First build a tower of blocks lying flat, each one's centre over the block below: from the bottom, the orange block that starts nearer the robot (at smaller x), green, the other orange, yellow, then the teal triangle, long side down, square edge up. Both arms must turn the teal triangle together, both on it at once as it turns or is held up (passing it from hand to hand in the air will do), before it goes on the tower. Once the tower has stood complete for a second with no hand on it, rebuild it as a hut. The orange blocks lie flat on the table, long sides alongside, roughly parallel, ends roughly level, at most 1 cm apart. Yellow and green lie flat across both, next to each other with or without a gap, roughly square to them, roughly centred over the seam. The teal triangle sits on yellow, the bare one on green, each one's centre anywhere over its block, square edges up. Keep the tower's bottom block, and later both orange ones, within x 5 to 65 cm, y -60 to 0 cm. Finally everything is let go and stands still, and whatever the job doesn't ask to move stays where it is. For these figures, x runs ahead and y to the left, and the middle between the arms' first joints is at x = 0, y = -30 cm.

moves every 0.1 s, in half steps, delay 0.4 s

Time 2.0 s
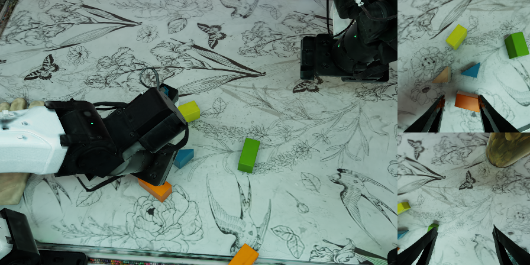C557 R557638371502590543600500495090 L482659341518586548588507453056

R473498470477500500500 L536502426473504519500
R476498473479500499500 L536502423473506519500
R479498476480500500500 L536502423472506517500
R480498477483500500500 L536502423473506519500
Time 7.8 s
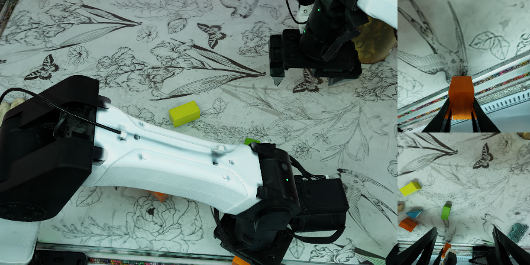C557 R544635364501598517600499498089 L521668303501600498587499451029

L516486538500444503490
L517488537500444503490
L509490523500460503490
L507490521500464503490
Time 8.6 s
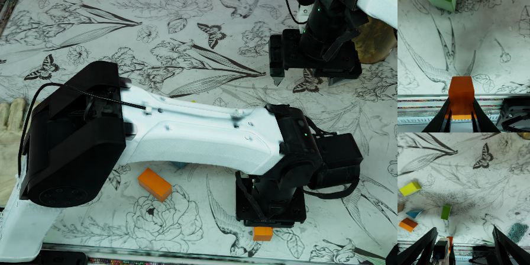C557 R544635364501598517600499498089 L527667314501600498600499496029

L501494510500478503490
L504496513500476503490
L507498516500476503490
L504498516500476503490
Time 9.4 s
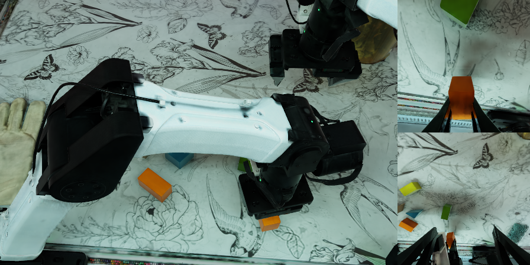C557 R544635364501598517600499498089 L530668319501600498598500522029

L499490501
L497492500
L496492501
L496496501
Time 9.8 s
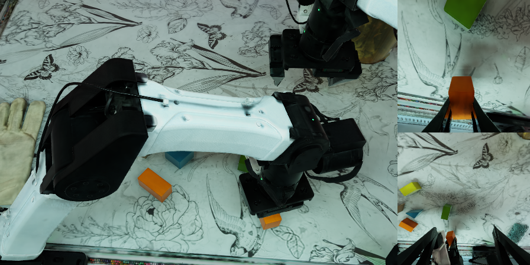C557 R544635364501598517600499498089 L530668320501600498597500525029

L497498500
hold
hold
hold
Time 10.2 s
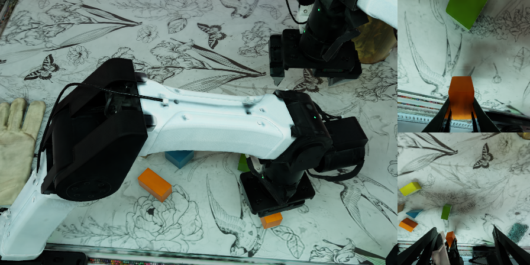C557 R544635364501598517600499498089 L530667320500600498597501526029

hold
L501510501503500500490
L500518500504502501490
L501524499506502500490
L501528499507502501490
L501524499507502501490
L501524501
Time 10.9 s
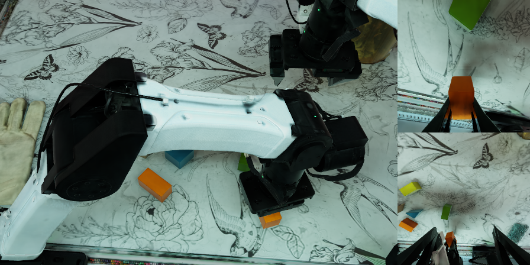C557 R544635364501598517600499498089 L530668320499600498596501527029

L501524499
L500526497
L500524497
L501518496
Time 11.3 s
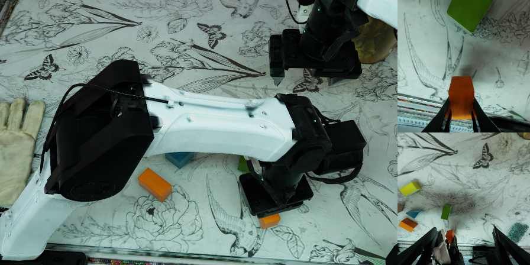C557 R544635364501598517600499498089 L530670320498600499596502527030

L501514496
L501510496
L499510496
L499510496
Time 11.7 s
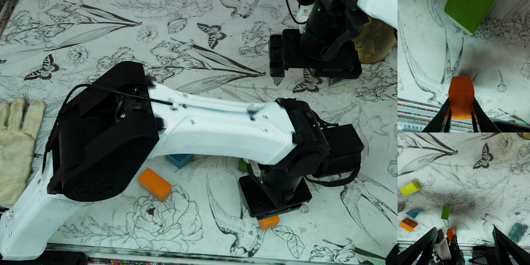C557 R544635364501598517600499498089 L530672321498600500596502527030

L499508496
hold
hold
hold
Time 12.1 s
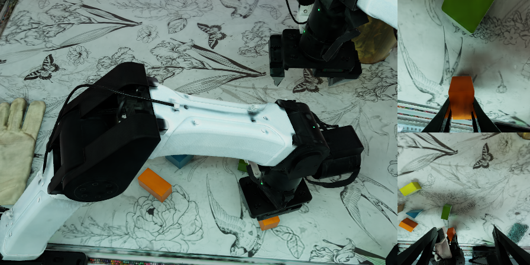C557 R544635364501598517600499498089 L530673320498600500596502527030

hold
hold
L499500499499500499504
L500502500
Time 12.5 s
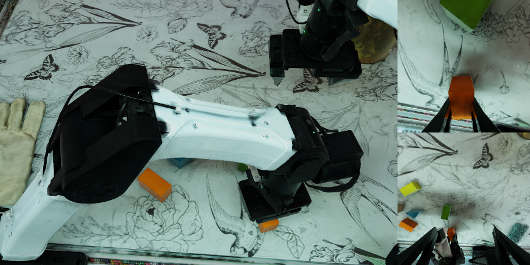C557 R544635364501598517600499498089 L530674320499600501597501526030

L500500500499500499518
L501498499499500499518
L500470500499500499512
L500442500
L487416504501508499500
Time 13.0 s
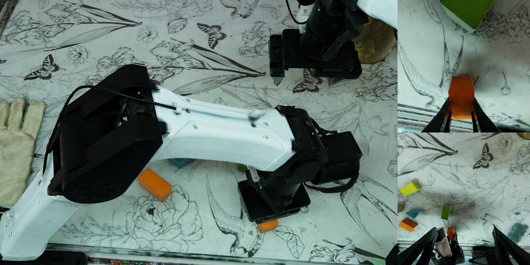C557 R544635364501598517600499498089 L530675320498600501597501526035

L475396509503516497500
L445406516506530497500
L427424523507542496500
L431454524507538499500
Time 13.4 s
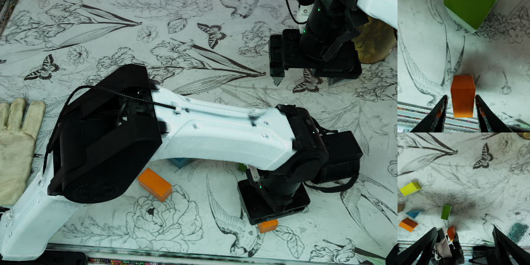C557 R544635364501598517600499498089 L530672320497600501597502526047

L431472530508540497507
L437478533511546494508
L448478527510540493500
R483508489496506499485 L451472533510544490515
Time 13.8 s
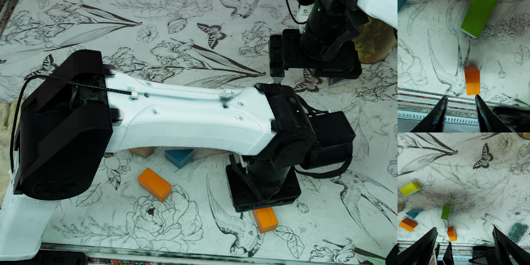C557 R544635364501598517600499498089 L520661321498600503599501512047

R465518476493510501485 L451476536511548489515
R466518475493512501491 L453482530511540491508
R464534470490516501479 L455482531511540491515
R464550465487522501480 L459482533511544489515
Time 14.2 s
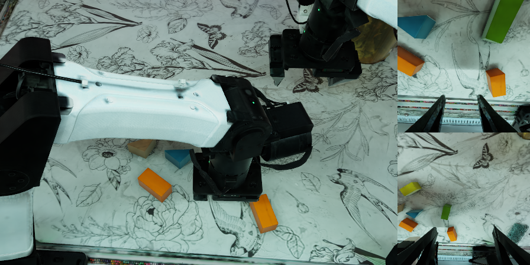C557 R544636364501598517600499497083 L509661324499600506600502494061

R462562462486524500490 L455486531510542490508
R460574463484524501500 L452486531511542491500
R464574470486526503500 L461488528513542490500
R467574473489526503500 L462492527511540491500
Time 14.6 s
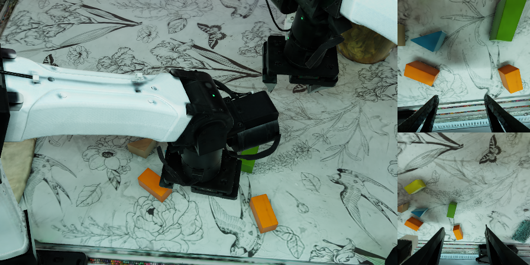C557 R537639360501599515600500493055 L498661327501600508597501475083

R473564476490524501500 L472490526511534491500
R479556482492520503500 L479492524510530490500
R487546487492518503500 L483494523510528490500
R493542490493516501500 L486496520508526491500
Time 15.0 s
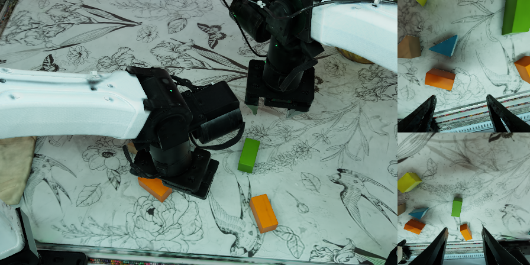C557 R530649355502600507599499483055 L488661330503599510591501459083

R496538487493512501500 L492494517507522490500
R497534486494510500500 L496492516507520490500
R497532486493508499500 L497492514506516491500
R499530487493506499500 L499492513504516490500
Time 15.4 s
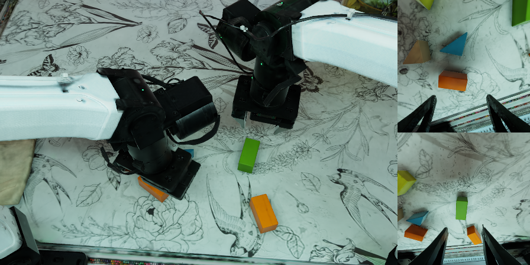C557 R527655353501600504597500476055 L483662332505599512587502450083

R500530486493506499500 L500492511504514490500
R501530484493506499500 L499492510504514490500
R504524484493506499500 L506490508504510490500
R504520487494504497500 L511488508503508489500
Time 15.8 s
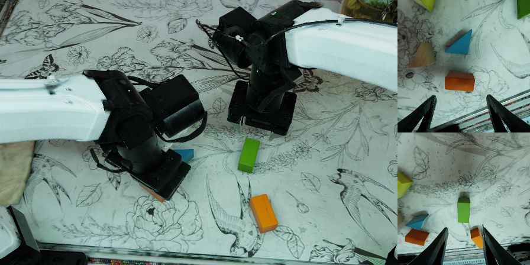C557 R525659353500600503596500471055 L480664333506599513582503443083

R507516487494502497500 L513488507503506489500
R508514489494502497500 L513488507503504489500
R510512487494500497500 L511488506501504490500
R510512487493500496500 L514488506501502490500
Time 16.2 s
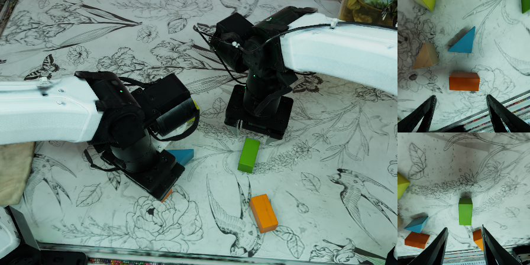C557 R525662352500600502595501469055 L478664334506599514580504439083

R508510489496500496500 L513488504501502490500
R507506493 L510492504501502493500
R506504494 L506494503
R503500497
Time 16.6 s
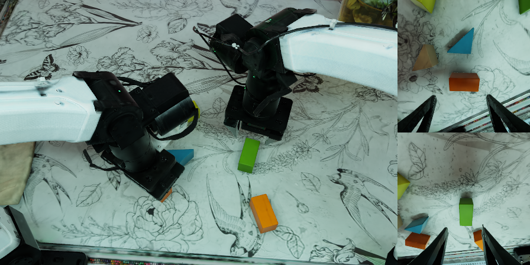C557 R525662352500600501595501469055 L478664334508599514579502439083

hold
hold
R500528497
R497558494
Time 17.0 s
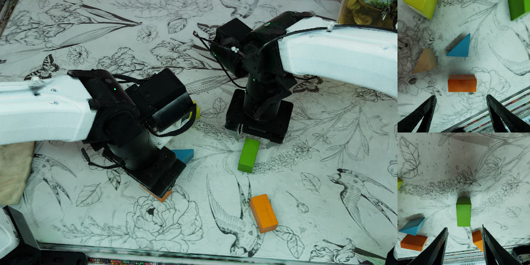C557 R525663351501600500595500469055 L479663335511598514578500438083

R496558496
R490554504
R486542514506500506500
R487534516506500506500
R489530514504500504500
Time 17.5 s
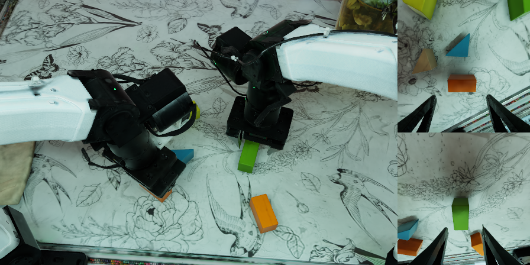C557 R527670348503600497595496469055 L479663335511598514578500438083

R490518513504500504491
R492510511504500504491
R494504509504500504495
R496502507
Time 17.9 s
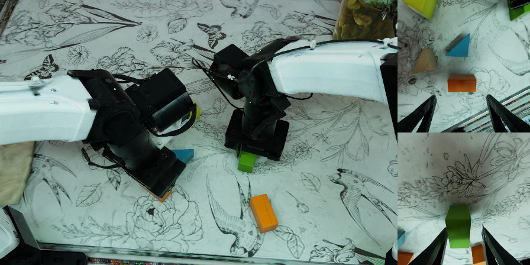C557 R526676349503600498595497469055 L479663335511598514578500438083

R496502507
R496500507
R496500507501500501486
R499500504501500501486
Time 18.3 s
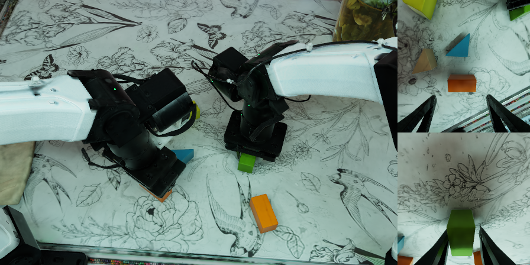C557 R526677349502600499595498469047 L479663335511598514578500438083

R500500503500500500460
R500500503500500500467
R501474499500496500472
R500450494500490500472
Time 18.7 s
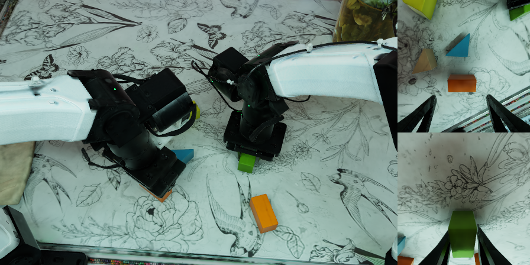C557 R525677350501600500595499469037 L479663335511598514578500438083

R506426472500474500472
R505408455503460503490
R510408431503450503490
R515424416501448501490
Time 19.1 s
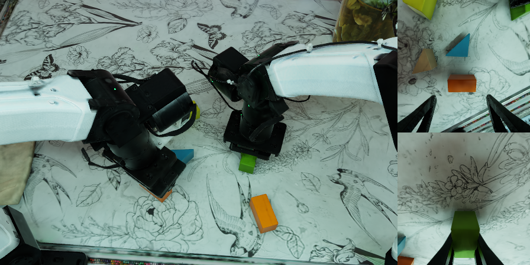C557 R526677349502600498595498470029 L479663335511598514578500438083

R519456426497458497490
R524474428496462496490
R518480433499464499490
R517478432500464500490
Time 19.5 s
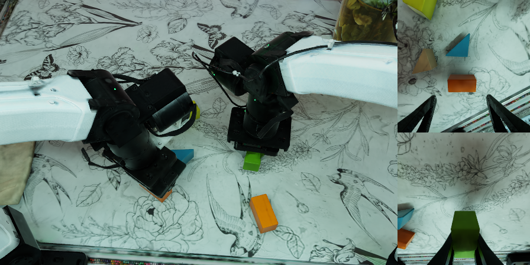C557 R525664342499600502599501489029 L479663335511598514578500438083

R511478452501472501490
R508486463501476501490
R510494467500480500490
R510498465500480500490
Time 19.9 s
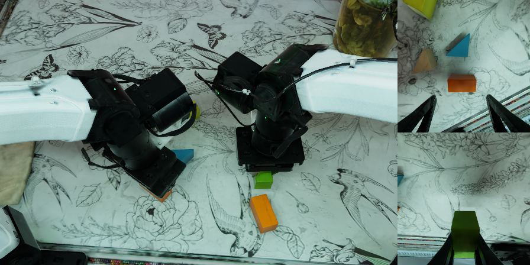C557 R528662331501600500600499507029 L479663335511598514578500438083

R507494470501482501490
R506492475503484503490
R504492479503486503490
R503494480503486503490
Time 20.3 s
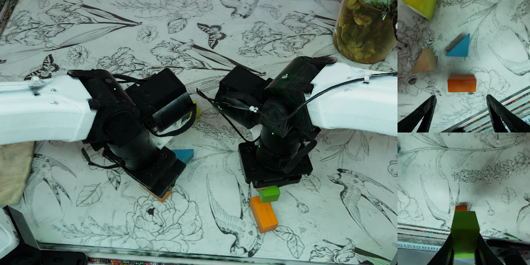C557 R530662326502600499598498517029 L479663335511598514578500438083

R501494482503488503490
R501494484503488506490
R500492489503492506490
R499492496503494506490
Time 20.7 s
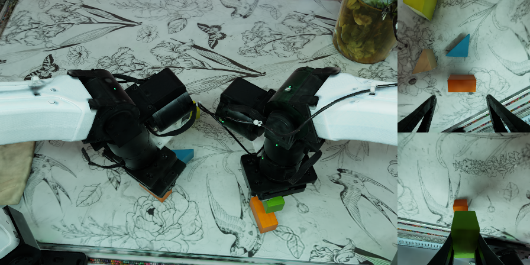C557 R531662323503600499597498524029 L480663335511598514578500438083

R497490497504496504490
R497492497503496503490
R497492497
R499492499
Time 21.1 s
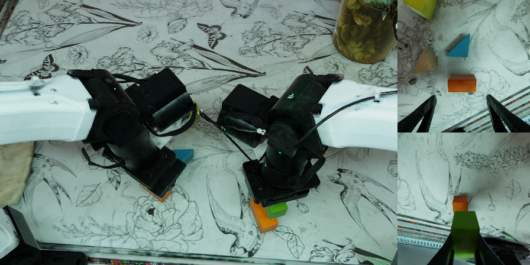C557 R531663321502600499596498527029 L479663335511598514578500438083

R500494497
hold
hold
hold
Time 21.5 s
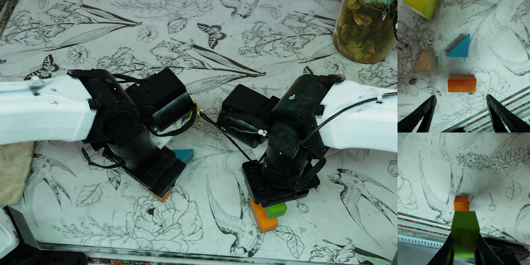C557 R531662321501600500596499528029 L479663335511598515578500438083

hold
R500516497501502499490 L500520500
R499526496 L500536500500504500500
R494532497503504500490 L499548499
